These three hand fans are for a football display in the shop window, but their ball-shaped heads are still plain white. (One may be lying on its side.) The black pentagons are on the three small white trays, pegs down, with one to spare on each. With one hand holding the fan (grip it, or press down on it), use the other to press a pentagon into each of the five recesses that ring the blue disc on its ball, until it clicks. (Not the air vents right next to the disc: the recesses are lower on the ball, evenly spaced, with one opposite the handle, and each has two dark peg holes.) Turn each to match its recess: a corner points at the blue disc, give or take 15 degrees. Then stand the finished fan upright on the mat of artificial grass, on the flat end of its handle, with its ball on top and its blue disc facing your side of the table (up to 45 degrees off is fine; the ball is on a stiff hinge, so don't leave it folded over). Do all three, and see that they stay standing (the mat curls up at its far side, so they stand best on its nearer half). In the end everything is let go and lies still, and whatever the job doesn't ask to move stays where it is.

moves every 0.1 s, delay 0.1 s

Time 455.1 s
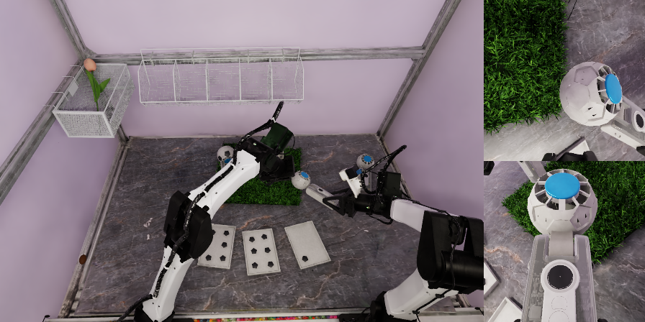C550 R568696376419542541558542570047 L536682387546583531589456486018

L516493502503502495500
L515491500503502495500
L514488500503502495500
L513487500503502495500
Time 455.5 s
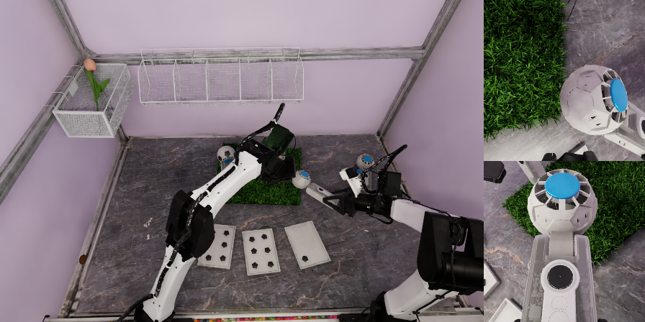C550 R568696376419542542558541570047 L537683388546583531589456486018

L512488499503502495500
L512488500503502495500
L510489499502502496500
L507491499502502497500
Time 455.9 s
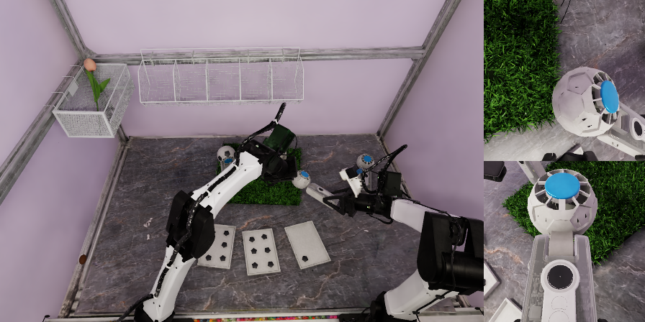C550 R568696376419542542558541570047 L538683388548582532588454484018

L504492501
L502493502
L501494501
L500496501
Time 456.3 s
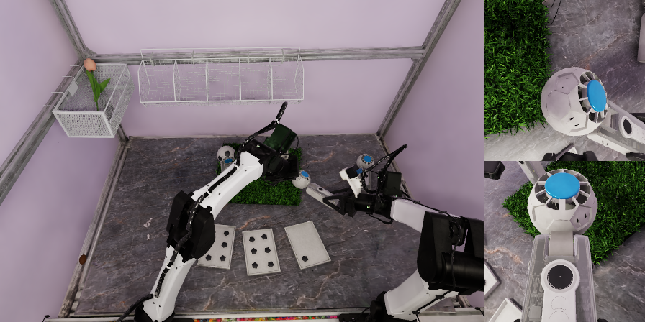C550 R568696376419542542558541570047 L540681388550580532586452483018

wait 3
L502504501
L505508502
L507510502
L508513503
L507514503
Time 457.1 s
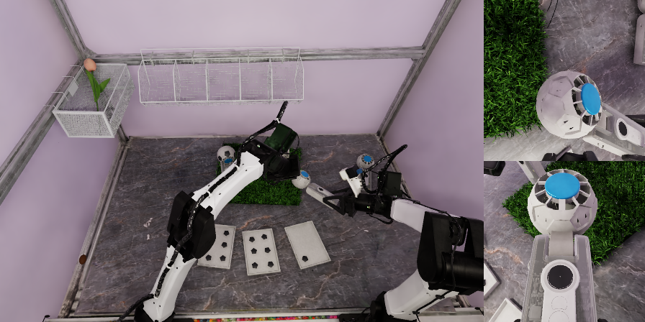C550 R568696376419542542558541570047 L541681388551579533586452482018

L506514504
L506512505
L506511505
L505509504
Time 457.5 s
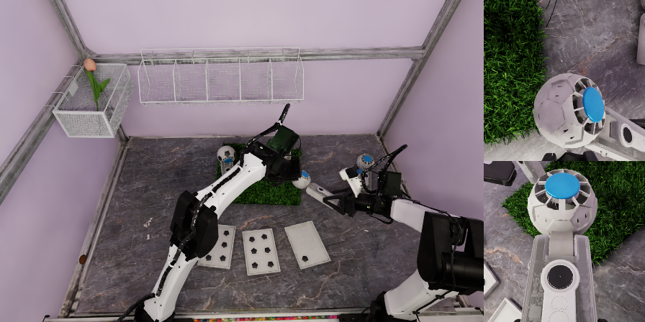C550 R568696376419542542558541570047 L543684389551580532586452482018

L503508502
L501507502
L501506501
L501506501
